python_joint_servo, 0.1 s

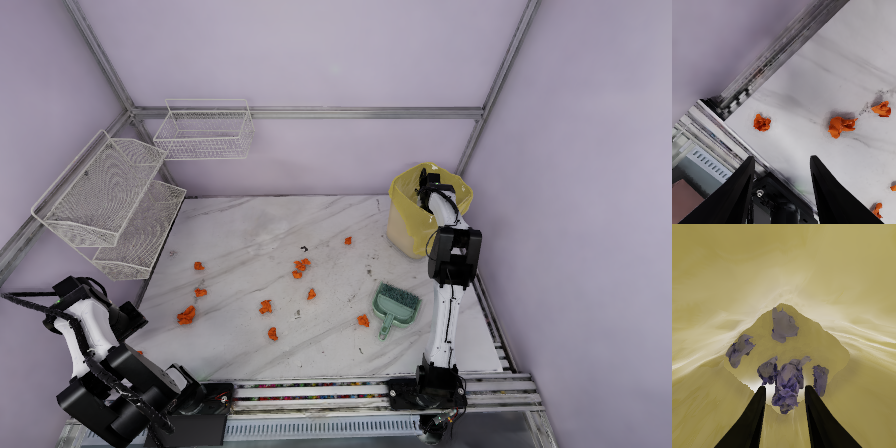R joints -9 136 121 -61 -1 0, 518 -376 69, 24 -2 -97, -15 -99 -1, 37. L joints 50 66 50 -62 -1 1, 141 470 120, 13 15 -98, 74 -67 0, 52. Camera -130 -48 897, 63 -3 -78, -3 -100 2
right.servo_j([-0.152, 2.379, 2.104, -1.063, -0.024, 0.000])
right.gripper.move(0.037)
left.servo_j([0.868, 1.158, 0.867, -1.082, -0.009, 0.014])
left.gripper.move(0.052)

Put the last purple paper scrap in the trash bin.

right.servo_j([-0.154, 2.370, 2.106, -1.060, -0.025, -0.001])
